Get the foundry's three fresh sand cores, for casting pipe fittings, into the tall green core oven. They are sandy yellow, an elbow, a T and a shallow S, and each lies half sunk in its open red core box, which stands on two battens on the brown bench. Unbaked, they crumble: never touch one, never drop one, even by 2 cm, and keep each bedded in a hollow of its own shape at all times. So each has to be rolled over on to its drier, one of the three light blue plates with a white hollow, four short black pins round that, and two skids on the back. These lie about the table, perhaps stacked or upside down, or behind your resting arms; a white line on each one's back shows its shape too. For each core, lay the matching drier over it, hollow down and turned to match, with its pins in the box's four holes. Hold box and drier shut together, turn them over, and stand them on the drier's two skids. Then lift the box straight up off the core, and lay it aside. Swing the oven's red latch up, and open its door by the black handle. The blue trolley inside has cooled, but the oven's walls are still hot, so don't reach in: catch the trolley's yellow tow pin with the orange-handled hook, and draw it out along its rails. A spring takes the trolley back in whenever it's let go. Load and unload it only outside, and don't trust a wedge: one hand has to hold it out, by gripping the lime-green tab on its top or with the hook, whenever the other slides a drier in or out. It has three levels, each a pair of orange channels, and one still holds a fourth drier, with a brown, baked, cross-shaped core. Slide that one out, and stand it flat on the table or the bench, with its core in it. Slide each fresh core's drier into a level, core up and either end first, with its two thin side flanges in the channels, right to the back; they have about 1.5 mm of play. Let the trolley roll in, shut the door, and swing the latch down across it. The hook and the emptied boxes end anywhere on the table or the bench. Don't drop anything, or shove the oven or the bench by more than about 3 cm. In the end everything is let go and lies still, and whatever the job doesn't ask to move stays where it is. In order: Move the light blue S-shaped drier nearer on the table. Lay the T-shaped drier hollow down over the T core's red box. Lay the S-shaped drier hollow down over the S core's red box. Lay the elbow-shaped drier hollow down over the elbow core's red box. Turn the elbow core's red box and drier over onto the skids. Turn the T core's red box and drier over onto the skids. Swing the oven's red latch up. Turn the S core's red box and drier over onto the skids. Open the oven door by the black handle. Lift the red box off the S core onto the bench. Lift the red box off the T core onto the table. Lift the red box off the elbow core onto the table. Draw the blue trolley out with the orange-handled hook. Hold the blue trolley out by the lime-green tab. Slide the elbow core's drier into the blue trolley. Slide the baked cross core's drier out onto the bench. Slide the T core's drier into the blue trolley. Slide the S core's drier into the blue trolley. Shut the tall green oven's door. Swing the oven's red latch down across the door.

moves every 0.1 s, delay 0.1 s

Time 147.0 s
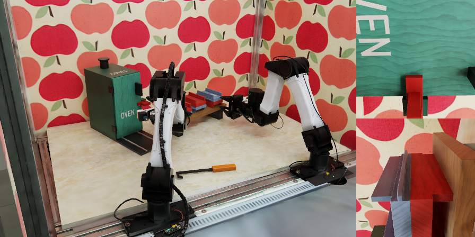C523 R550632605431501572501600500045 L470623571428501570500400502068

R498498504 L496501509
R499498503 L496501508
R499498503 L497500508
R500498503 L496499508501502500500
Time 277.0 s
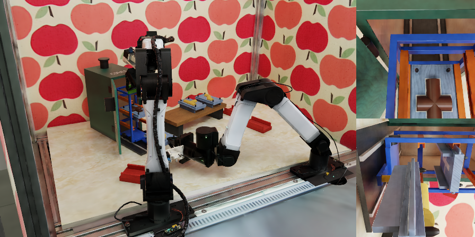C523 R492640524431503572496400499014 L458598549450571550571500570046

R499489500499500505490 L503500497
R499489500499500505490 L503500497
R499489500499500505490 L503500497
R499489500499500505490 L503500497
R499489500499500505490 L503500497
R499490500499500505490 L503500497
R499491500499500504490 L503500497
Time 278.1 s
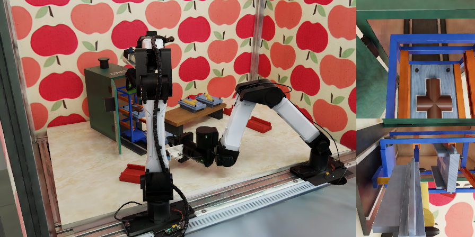C523 R491639524431501572499400500014 L458598549450571550571500570046

R500497500 L503500497
R500497500 L503500497
R500497500 L503500497
R500497500 L503500497
R500497500 L503500497
R500497500 L503500497
R500497500 L503500497
R500497500 L503500497
L503500497
L503500497
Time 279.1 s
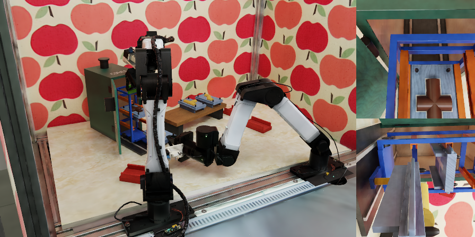C523 R491638524431500572500400500014 L458598549450571550571500570046

L503500497
R500502500 L503500497
R500502500 L503500497
R497503502 L503500497
R494503505501499499490 L503500497
R492503507 L503500497
R491504507 L503500497
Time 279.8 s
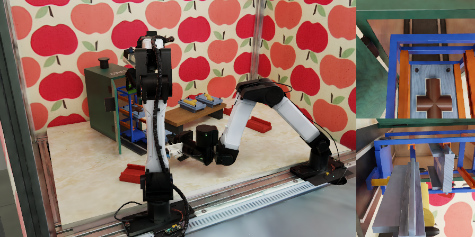C523 R491637525431500572501400500014 L458598549450571550571500570046

R492508505501499497490 L503500497
R493511504501499496490 L503500497
R493513504501499495490 L503500497
R493514504501500495490 L503500497
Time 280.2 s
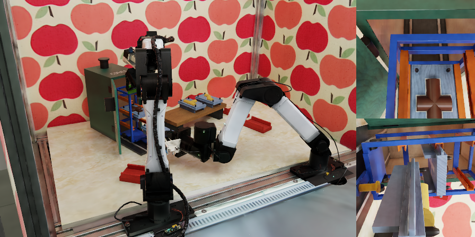C523 R489635528430498572504400501014 L458598549450571550571500570046

R495515503501500495490 L503500497
R496516500501499495490 L503500497
R498519499501499494490 L503500497
R498519499501499494490 L503500497
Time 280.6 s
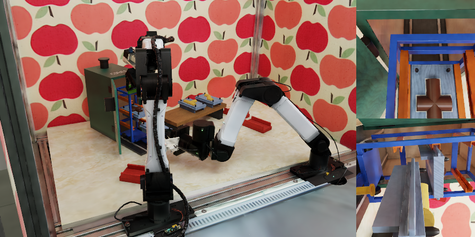C523 R488634529431497572504400501014 L458598549450571550571500570046

R499519499501500494490 L503500497
R499519499501500494490 L503500497
R499518500501500495490 L503500497
R499515500501500495490 L503500497
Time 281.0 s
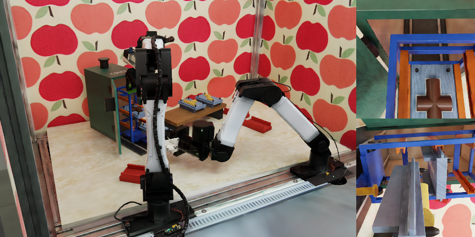C523 R487636529430498572503400500014 L458598549450571550571500570046

R500510500501500497490 L503500497
R500502500 L503500497
L503500497
R500497500 L503500497
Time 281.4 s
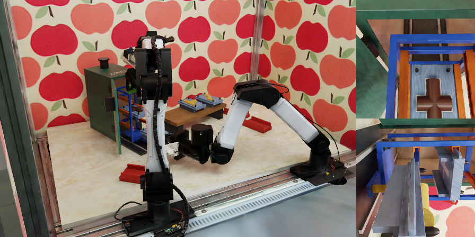C523 R487639529430501572498400500014 L458598549450571550571500570046

R500498500 L503500497
R500498500 L503500497
L503500497
L503500497
L503500497
L503500497
R497498502 L503500497
R495498504 L503499497
R493499506 L503500497
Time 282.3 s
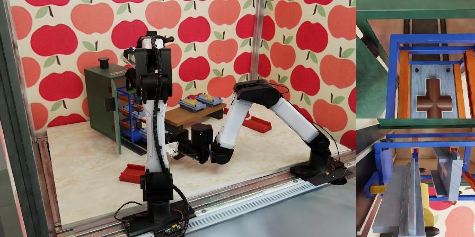C523 R487639529430500572499400500014 L458598549450571550571500570046

R493501507 L503500497
R495503505 L503500497
R495503504 L503500497
R494503504500500499490 L503500497
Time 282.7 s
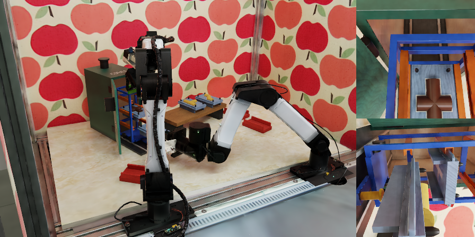C523 R485637531431498572502400500014 L458598549450571550571500570046

R494504504 L503500497
R496506503 L503500497
R499506502500500497490 L503500497
R500506500500499497490 L503500497
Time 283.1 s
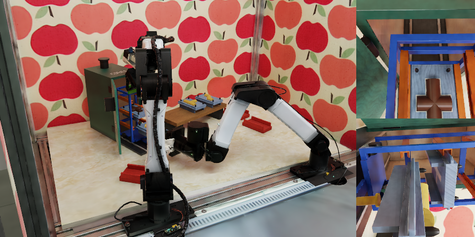C523 R484637532431497572503400500014 L458598549450571550571500570046

R500505500500499497490 L503500497
R500505500 L503500497
R500504500 L503500497
R501503501 L503500497
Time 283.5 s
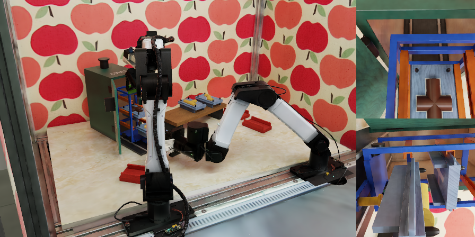C523 R483638532430498572502400500014 L458598549450571550571500570046

L503500497
L503500497
L503500497
L503500497
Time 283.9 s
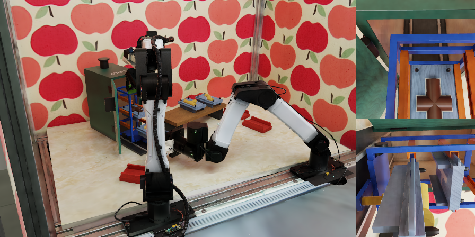C523 R483638532430499572500400500014 L458598549450571550571500570046

L503500497
R500501501 L503500497
R498502502500501499490 L503500497
R497502504 L503500497
R495501505 L503500497
R493500506 L503500497
R491499506 L503500497
R490498505 L503500497
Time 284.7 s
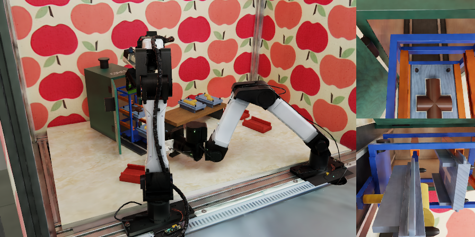C523 R483639534431500572499400500014 L458598549450571550571500570046

R490499505 L503500497
R491499504 L503500497
R491499504 L503500497
R492499504 L504500497
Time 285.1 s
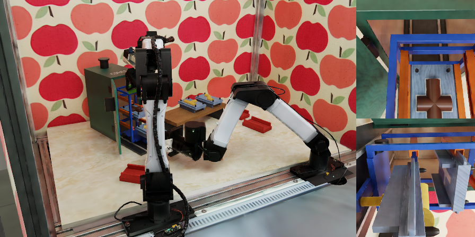C523 R482639534431500573499400500014 L458598549450571550571500570046

R492499504 L504500497
R492499504 L504500497
R492499504 L504500497
R492499504 L504500497
R492499504 L504500497
R491499501 L503500497
R491499499 L504500497
R490498498 L504500497
R490498497 L504500497
R490498496 L504500497
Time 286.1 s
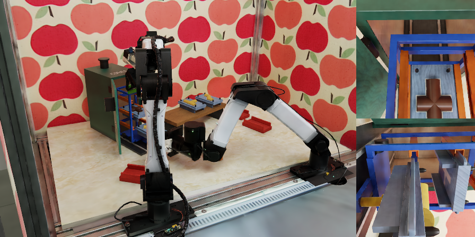C523 R482639534432500573499400500014 L458598549450571550571500570046

R490498495501497501490 L504500497
R490498495501497501490 L504500497
R490498496501497501490 L503500497
R490498496500497502490 L504500497
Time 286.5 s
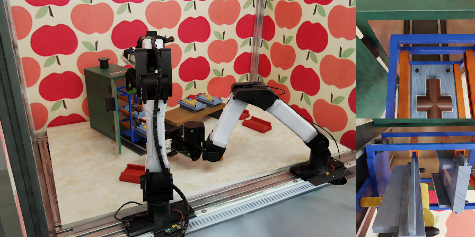C523 R482639534433500574499400499014 L458598549450571550571500570046

R490498496500497502490 L504500497
R491497496500496502490 L504500497
R491497496500496501490 L504500497
R491498496500496501490 L504500497
R491498496500496501490 L504500497
R490497495500496501490 L504500497
R489497494500496501490 L504500497
R489497493500497501490 L504500497
R488497492500496501490 L504500497
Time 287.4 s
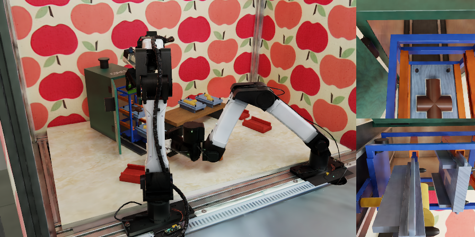C523 R482639534433500574499400499014 L458598549450571550571500570046

R488496491500496501490 L504500497
R488496490500495501490 L504500497
R488496491500495502490 L504500497
R488496492500495502490 L504500497
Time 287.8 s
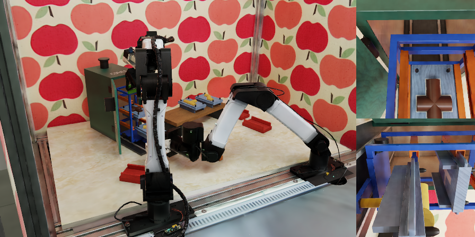C523 R481639534434500575499400499014 L458598549450571550571500570046

R489496492500495502490 L504500497
R489496492500495501490 L504500497
R489496491500495501490 L504500497
R489496492500495502490 L504500497
R489496492500495502490 L504500497
R489496492500495501490 L504500497
R497486493500497504490 L504500497
R505477495500500507490 L504500497
R510477491500499507490 L504500497
R516478488500499507490 L504500497
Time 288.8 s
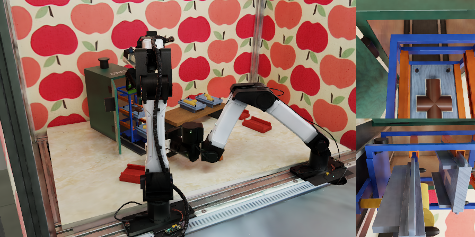C523 R481639534434500575499400499014 L458598549450571550571500570046

R517480485500498506490 L503499497
R514479484499498507490 L503500497
R511479486499499507490 L503500497
R508478491499500508490 L503500497
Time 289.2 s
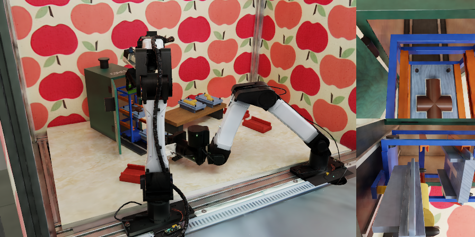C523 R486641531432502574496400499014 L458598549450571550571500570046

R507479493499500507490 L503500497
R507479494499500507490 L503500497
R507481493499500506490 L503500497
R507481491499500506490 L503500497
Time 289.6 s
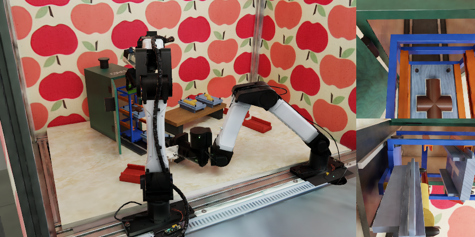C523 R488643529431503573495400499014 L458598549450571550571500570046

R507481491499500506490 L503500497
R506481492499500506490 L503500497
R505481494499501506490 L503500497
R504481496499501506490 L503500497
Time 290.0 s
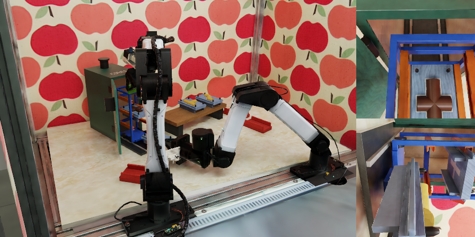C523 R489644527430503572495400499014 L458598549450571550571500570046

R504481496499501506490 L503500497
R504481497499501506490 L503500497
R504481497499501506490 L503500497
R503481497499501506490 L503500497
R502481497499501506490 L503500497
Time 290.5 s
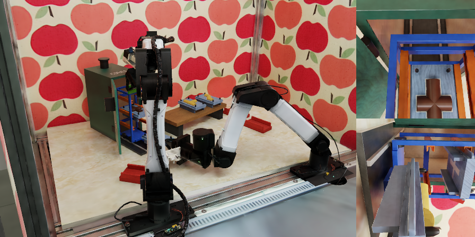C523 R489643526430503571495400499014 L458598549450571550571500570046

R502485499499502505490 L503500497
R502492501500502503490 L503500497
R502499502 L503500497
R502503502 L503500497
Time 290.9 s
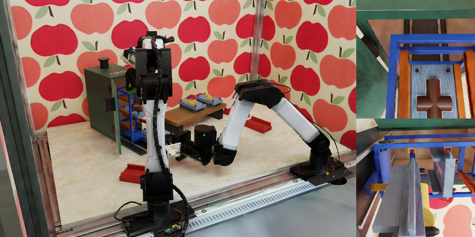C523 R489638525430499572501400499014 L458598549450571550571500570046

R501504501 L503500497
R500504501 L503499497
R500504500 L503500497
R500504500 L503500497
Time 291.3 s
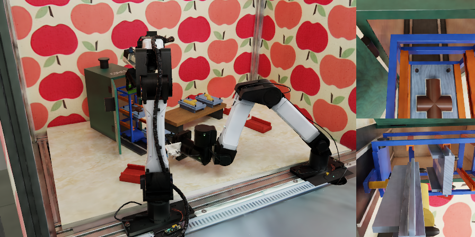C523 R490638526431499572501400499014 L458598549450571550571500570046

R500504500 L503500497
R500504500 L503500497
R500504500 L503500497
R500504500 L503500497
R500503500 L503500497
R500503500 L503500497
R500503500 L503500497
R500503500 L503500497
R500503500 L503500497
R500503500 L503500497
R497503504 L503500497
R495504506 L503500497
R493504508 L503500497
R493504506 L503500497
R491501507 L503500497
R490500507 L503499497
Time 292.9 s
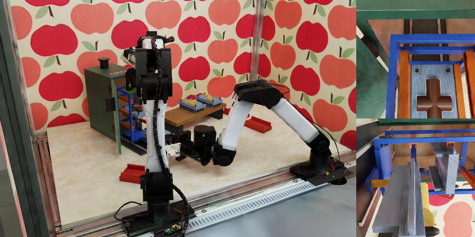C523 R489639527432499573500400499014 L458598549450571550571500570046

R488500507 L503500497
R489501506 L503500497
R491503503 L503500497
R493503501 L503500497
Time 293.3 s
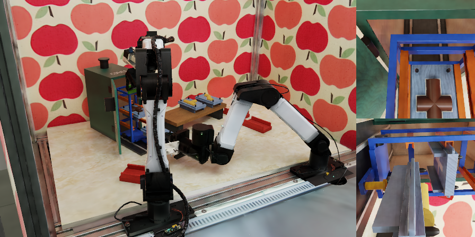C523 R488638529432499573501400499014 L458598549450571550571500570046

R493503500 L503500497
R493502500 L503500497
R493502500 L503500497
R495502500 L503500497
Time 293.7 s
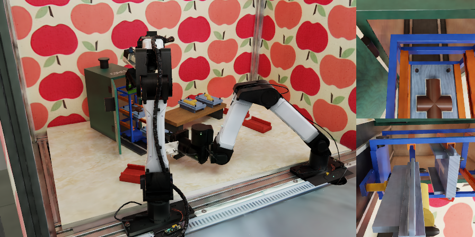C523 R487638529431499573500400499014 L458598549450571550571500570046

R497502501 L503500497
L503500497
L503500497
L503500497
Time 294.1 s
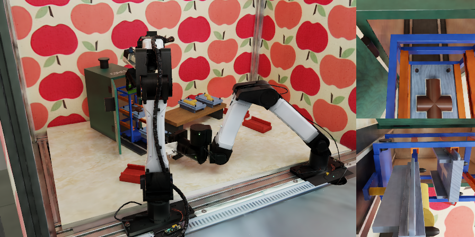C523 R486639529431500572499400499014 L458598549450571550571500570046

L503500497
L503500497
R498499502 L503500497
R496499503 L503500497
R495499504 L503500497
R495500505499500501490 L503500497
R495500505 L503500497
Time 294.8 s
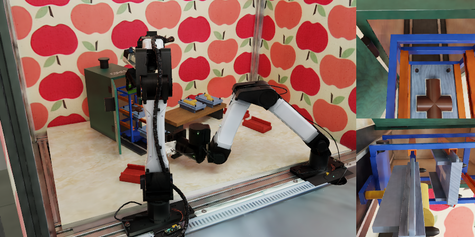C523 R485638530431499572500400499014 L458598549450571550571500570046

R495501505 L503500497
R497501503 L503500497
L503500497
L503500497
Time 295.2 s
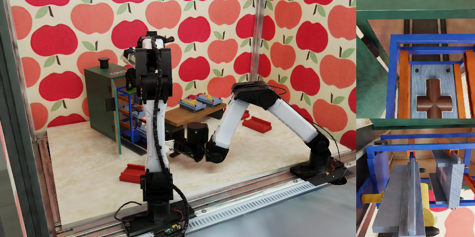C523 R484638532431499572500400499014 L458598549450571550571500570046

L503500497
L503500497
L503500497
L503500497
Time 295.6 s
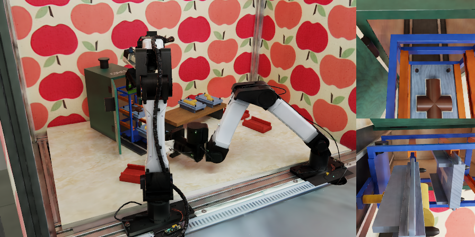C523 R484638532431499572500400499014 L458598549450571550571500570046

L503500497
R499501500 L503500497
R497501501501501500490 L503500497
R496501502 L503500497
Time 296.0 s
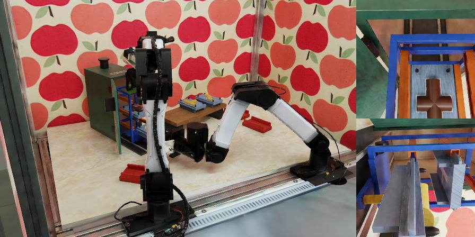C523 R483639532431499572501400500014 L458598549450571550571500570046

R496500503 L503500497
R498499503 L503500497
R499498503 L503500497
R500498502 L503500497
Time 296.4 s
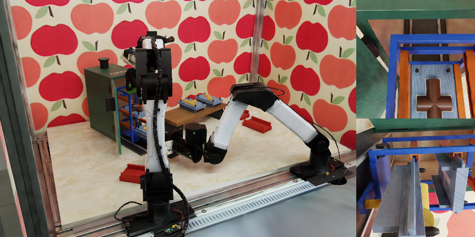C523 R482639532431499572501400500014 L458598549450571550571500570046

R500499502 L503500497
L503500497
L503500497
L503500497
L503500497
L503500497
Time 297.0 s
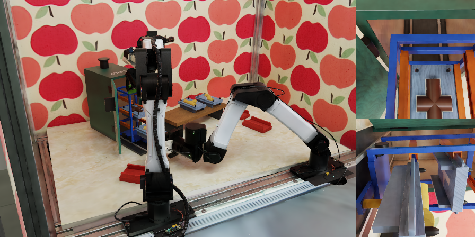C523 R482639533431499573501400499014 L458598549450571550571500570046

L503500497
R500499501 L503500497
R499499501 L503500497
R498499503 L503500497
R497499504 L503500497
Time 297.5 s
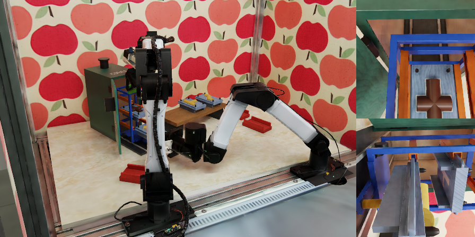C523 R482639533431499573501400499014 L458598549450571550571500570046

R496500505 L503500497
R495501504 L503500497
R496501503 L503500497
R498501501 L503500497
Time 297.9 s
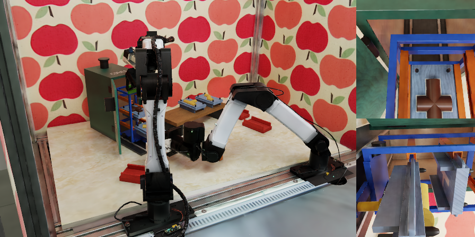C523 R481638534432499573501400499014 L458598549450571550571500570046

L503500497
L503500497
L503500497
L503500497
L503500497
L503500497
R494501503500499499490 L503500497
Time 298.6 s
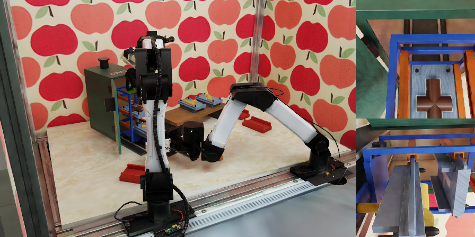C523 R481638535432499573500400499014 L458598549450571550571500570046

R489502508 L503500497
R485502512 L503500497
R484502514 L503500497
R484501514500499498490 L503500497
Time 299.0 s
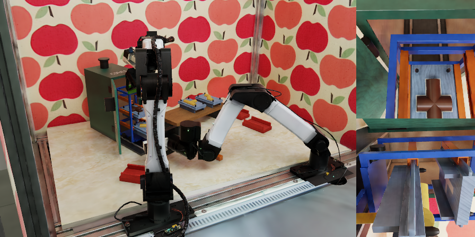C523 R477639538432499573501400499014 L458598549450571550571500570046

R484501513 L503500497
R483501513 L503500497
R483502513 L503499497
R488502508 L503500497
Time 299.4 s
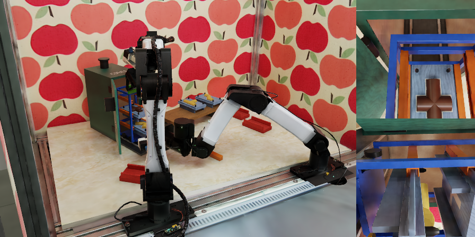C523 R472639543431499573500400499014 L458598549450571550571500570046

R490502507 L503500497
R491501506 L503500497
R491501506 L503500497
R492501506 L503500497
